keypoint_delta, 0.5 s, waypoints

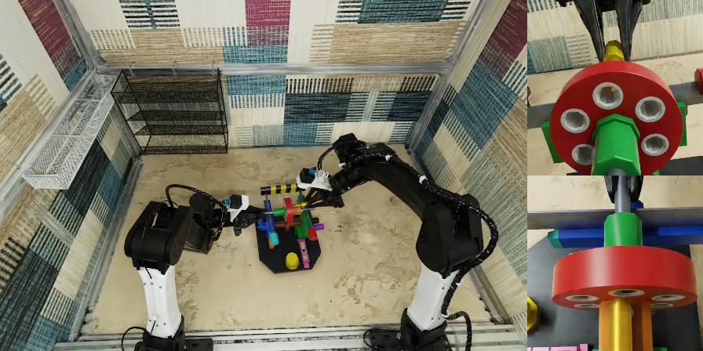R 122 690 491, -71 70 -8, -10 2 99, 15. L -11 728 480, 99 0 11, 11 17 -98, 10. Camera 872, -1 76 65, 100 1 0

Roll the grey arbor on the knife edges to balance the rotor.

R498502503499501513502501484 L500500500499498509501502491
